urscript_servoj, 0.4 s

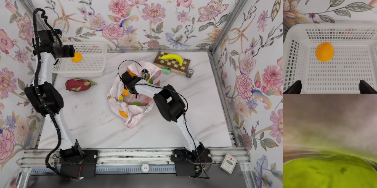R joints 41 136 100 -35 44 62, 457 -59 30, 63 -38 -68, -49 -87 3, 83. L joints 13 129 124 -42 9 9, 586 415 198, 69 0 -72, 1 -100 0, 84. Camera -89 -37 931, 46 0 -89, -1 -100 -1
servoj([0.7169, 2.3760, 1.7514, -0.6152, 0.7682, 1.0888]) # right
rq_move(31) # right
servoj([0.2272, 2.2529, 2.1682, -0.7394, 0.1594, 0.1567]) # left
rq_move(27) # left

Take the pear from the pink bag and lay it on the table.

servoj([0.7154, 2.3585, 1.7504, -0.6236, 0.7850, 1.0881]) # right
rq_move(68) # right
servoj([0.2268, 2.2601, 2.1705, -0.7385, 0.1596, 0.1555]) # left
rq_move(26) # left
